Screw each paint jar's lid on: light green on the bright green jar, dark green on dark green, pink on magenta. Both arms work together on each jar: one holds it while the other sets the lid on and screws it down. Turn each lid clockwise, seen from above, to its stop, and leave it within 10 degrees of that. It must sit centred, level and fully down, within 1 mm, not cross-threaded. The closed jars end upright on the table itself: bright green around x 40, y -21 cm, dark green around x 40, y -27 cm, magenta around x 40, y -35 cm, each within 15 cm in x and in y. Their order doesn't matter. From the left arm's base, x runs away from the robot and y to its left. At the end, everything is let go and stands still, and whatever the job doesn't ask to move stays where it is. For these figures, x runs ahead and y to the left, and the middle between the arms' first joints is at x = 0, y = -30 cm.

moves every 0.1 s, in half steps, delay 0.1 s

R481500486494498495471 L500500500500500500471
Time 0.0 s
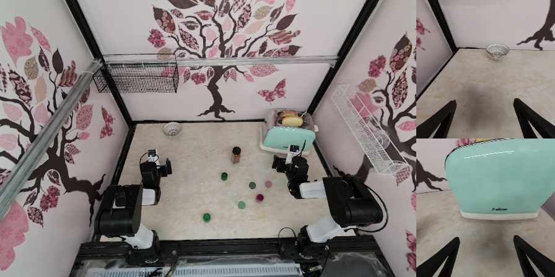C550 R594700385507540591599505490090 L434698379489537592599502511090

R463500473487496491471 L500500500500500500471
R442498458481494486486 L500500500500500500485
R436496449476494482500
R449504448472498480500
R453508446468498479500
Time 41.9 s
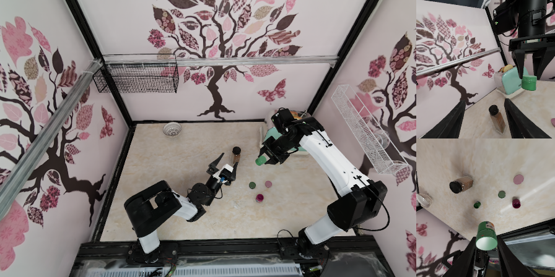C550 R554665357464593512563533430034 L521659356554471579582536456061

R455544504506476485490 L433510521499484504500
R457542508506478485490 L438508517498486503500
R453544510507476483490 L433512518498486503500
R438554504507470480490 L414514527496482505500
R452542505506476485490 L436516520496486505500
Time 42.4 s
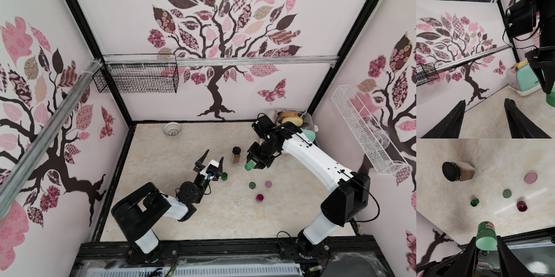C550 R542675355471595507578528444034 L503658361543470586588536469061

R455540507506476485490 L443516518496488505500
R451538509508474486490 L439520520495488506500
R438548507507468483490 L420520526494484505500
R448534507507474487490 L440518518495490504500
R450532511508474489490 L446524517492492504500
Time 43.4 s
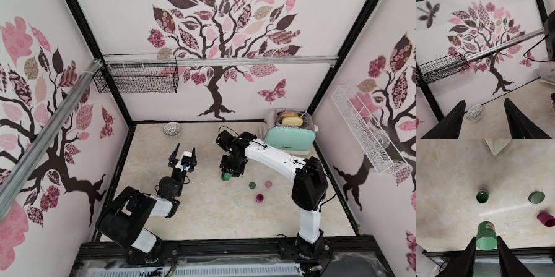C550 R519693354485599501595515473034 L474656370521469593593537491061

R439542506504468484490 L424534527489488502500
R452536498501472486490 L446534520489492502500
R456542496500472483490 L453534518490494500500
R461542496498472482490 L454538519489496502500
R455542497500470483490 L445540522487494501500
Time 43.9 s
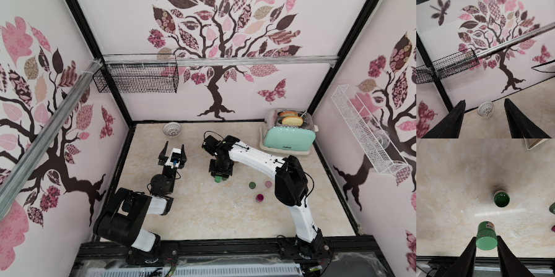C550 R508700355489599501599511488034 L461656373512469594593537500061

R464542491497472483490 L457540518488496499500
R484542488497478483490 L482536512488502499500
R496536492498482486490 L497534508490504500500
R502534494499486487490 L503530507491504499500
R501532496498488489490 L500530507491502499500
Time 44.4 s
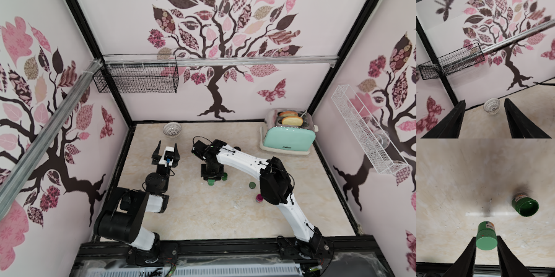C550 R501708355494600499600506500034 L454658375508470595593537504061

R497530498500490490490 L500530507491502499500
R494528498501490491490 L500528507491502499500
R494524498501490491490 L499524504493502500500
R494522498502490494490 L499514502
R493522500502490494490 L498510499
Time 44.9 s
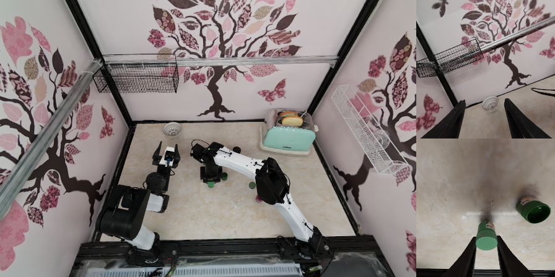C550 R500713354497600497600503504034 L455660376509473596593537502061

R496520499502492494490 L500506500
R498518499502492494490 L500504500
R498512499502494494490
R500510500502494494490
R501510498500494493490
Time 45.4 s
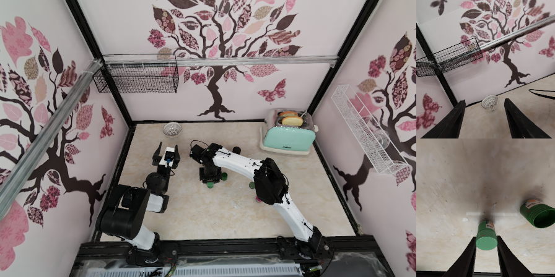C550 R499714354497600498600503506034 L455661376509474596593537501061

R501510498500494493490
R502508497499496494490
R506504495
R506502495
R505502496
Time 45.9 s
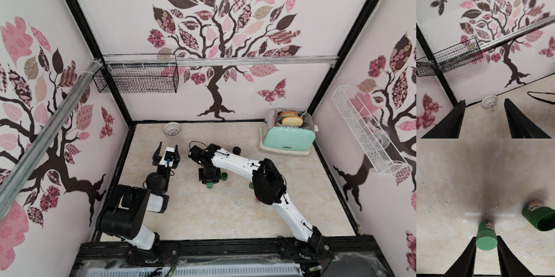C550 R499715355499600498600501508034 L455661376509474596593537501061

hold
hold
hold
hold
R501500498500500500528
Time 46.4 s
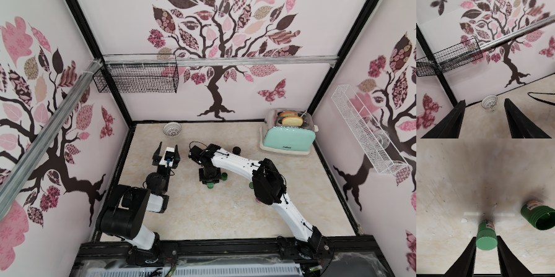C550 R499715354500600498600501508034 L455661376509474596593537501061

R501500498500500500528
R500500500500500500519
hold
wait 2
R500476500
R500452500
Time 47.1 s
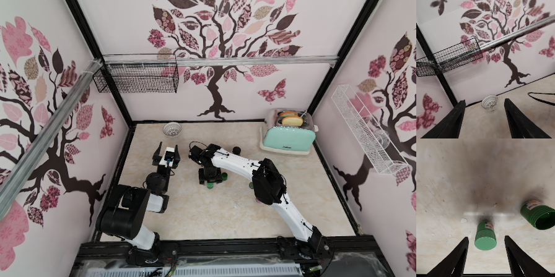C550 R500715354500600498600500508060 L455661376509474596593537501061

R518434513502486501500
R540428524500470500500
R565448532500462497500
R573452543502462501500
R569454545504466505500
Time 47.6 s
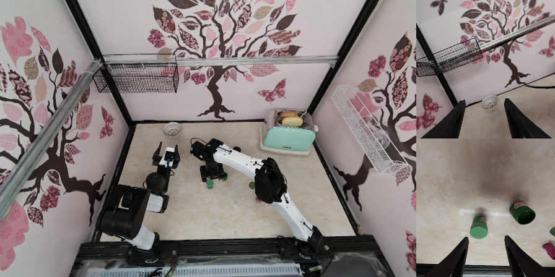C550 R504710357502600496598499521060 L455661376509474596593537501061

R553456533505470506500
R535466527507474507500
R524476522507478507500
R518480520506482509500
R514478522507486510500
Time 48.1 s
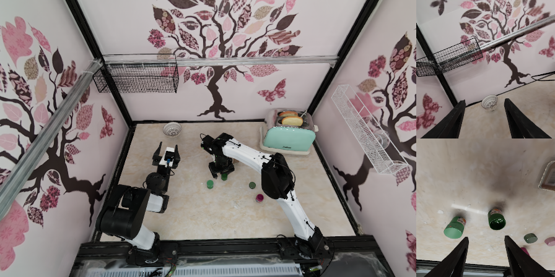C550 R514709361505600494593498536060 L455661376509474596593537501061

R514474525509490511500
R512472524509492511500
R511472523509492511500
R511472523509492511500
R508470520509494511500
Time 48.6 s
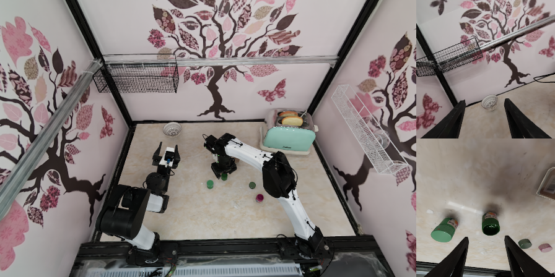C550 R517711363505600494590499543060 L455661376509474596593537501061

R503468517509496511500
R497464515509498511500
R496464512509500509500
R497464510509502509500
R499464512509502509500
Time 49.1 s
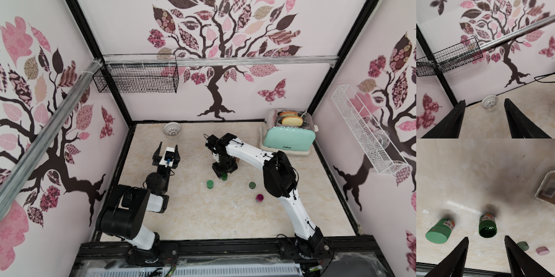C550 R518712364504600494589499545060 L455661376509474596593537501061

R497468510507502507500
R499480509505502506500
R502496504
R500506500
R500506497
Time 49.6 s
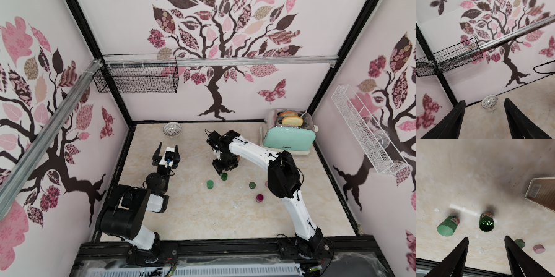C550 R517707365500600498590501545060 L455661376509474596593537501061

hold
hold
R498516499
R498526499
R498532499
R497530500
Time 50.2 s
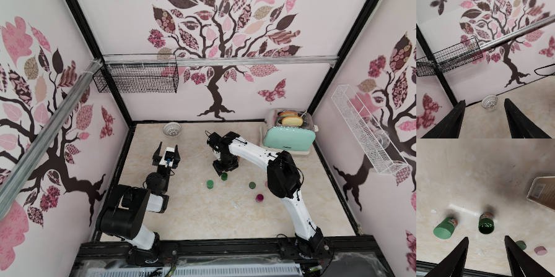C550 R518708365500600498590501545060 L455661376509474596593537501061

R496528502
R497528500
R497528500
R497530500
R497528500
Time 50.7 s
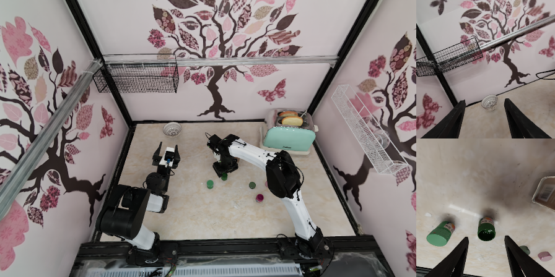C550 R518712365500600499590501545060 L455661376509474596593537501061

R500526500
R501522498
R501520498
R502520497
R502520497
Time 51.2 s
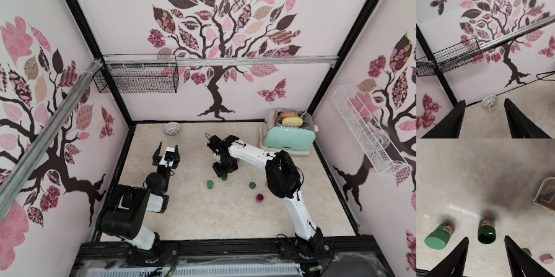C550 R517713366499600499590501544060 L455661376509474596593537501061

R502520497
R502518497
R502516497
R502512497
R501504498
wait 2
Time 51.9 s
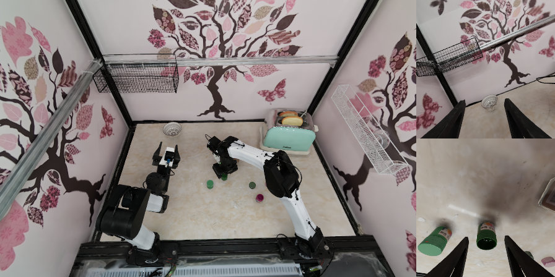C550 R518716366500600498590501544060 L455661376509474596593537501061

hold
R500500500500500500460
R500500500500500500460
R500500500500500500478
R501500498498500499491
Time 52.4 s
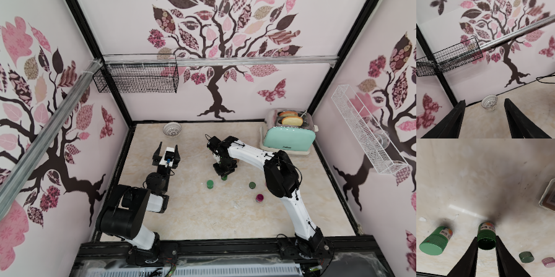C550 R517716366500600498590501544028 L455661376509474596593537501061

R501500498498500499491
R500500500498500499491
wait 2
R504478498500498500490 L522498494500506500500
R507456497500496503490 L543498489500510500500
R525434493504490508490 L566494481501518498500
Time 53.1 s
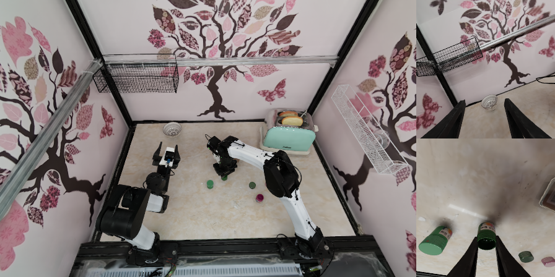C550 R517716365500600498589501545028 L455661376509474596593537501061

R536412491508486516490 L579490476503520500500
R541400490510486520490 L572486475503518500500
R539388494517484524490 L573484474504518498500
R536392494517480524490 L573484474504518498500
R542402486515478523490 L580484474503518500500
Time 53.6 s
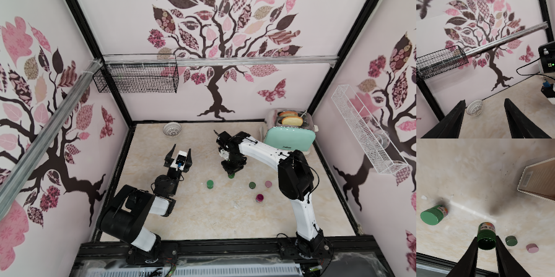C550 R526706363497600497587504549028 L470661372523474594592537487061

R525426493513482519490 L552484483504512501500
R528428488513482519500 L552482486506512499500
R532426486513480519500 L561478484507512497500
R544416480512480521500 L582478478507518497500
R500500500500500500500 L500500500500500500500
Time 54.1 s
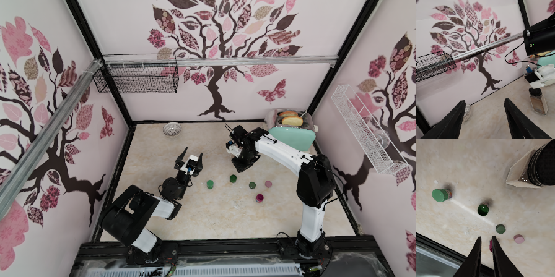C550 R534695361488599501581509558018 L483662367534475591590537477061

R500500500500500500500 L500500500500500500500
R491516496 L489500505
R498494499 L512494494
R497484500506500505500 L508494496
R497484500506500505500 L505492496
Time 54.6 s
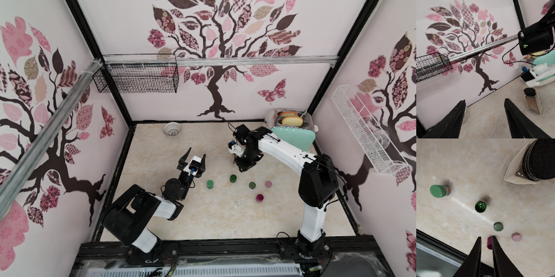C550 R537694361487599499580511559018 L487662366537475590589538474061

R497484500506500505500 L505492496
R486494502506500499540 L505494496
R476502505506498495540 L504494498
R465516511507496490524 L503494500
R457526516504496488500 L501494498
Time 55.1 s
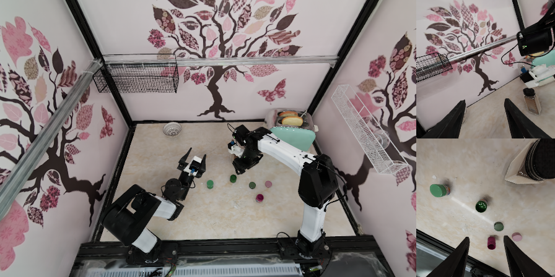C550 R537694360488599499580511560057 L487662366537475589589538473061

R461534516502498487500 L500494500
R478526514501500488500 L500494500
R486520512504502491500 L500494500
R486516512505502494500 L500494500
R487518511505502494500 L500494500
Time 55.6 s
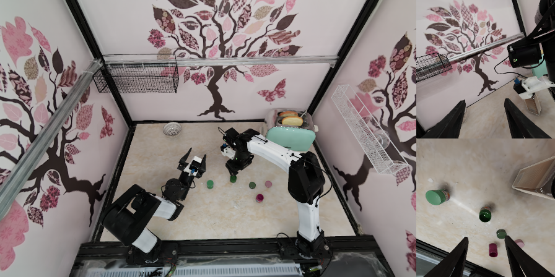C550 R531700362494600499578505563061 L487662366537475589589538473061

R486522509505502494500 L500494500
R486520509505502494500 L500494500
R485520511504500495500 L500494500
R485520511504500495500 L500496500
R486516512
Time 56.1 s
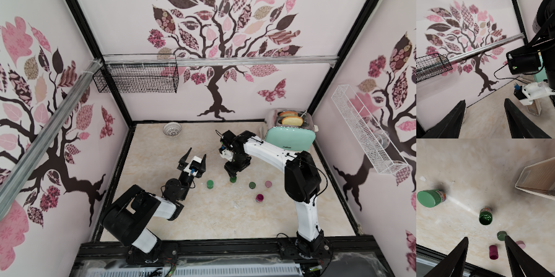C550 R530703362498600498577503563061 L487661366537475589589538473061

R487510511
R489504512506502499500
R490502510
R490502510
R490502510
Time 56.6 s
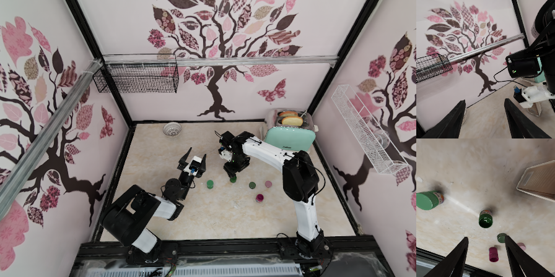C550 R529704362499600498577502563061 L487661366537474589589538474061

R491502509
R495504504
hold
hold
hold
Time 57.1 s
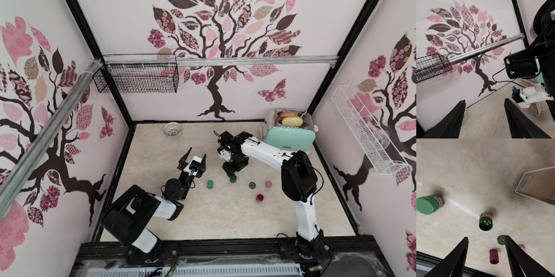C550 R528705363499600500578501563061 L487661366537474589589538474061

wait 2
R501518498
R501532498
R502542497
R504544495
R502538497
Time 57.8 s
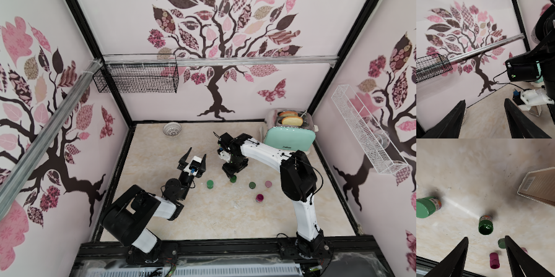C550 R528708363499600500578501563061 L487661366537474589589538474061

R502530497
R502526497
R502526497
R504528495
R505528494
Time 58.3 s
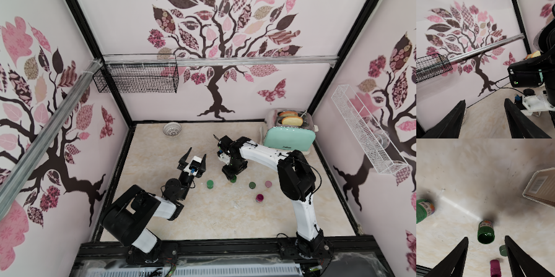C550 R528713364498600501578501563061 L487661366537474589589538474061

R505522494
R504514495
R504510495
R505508494
R505508494
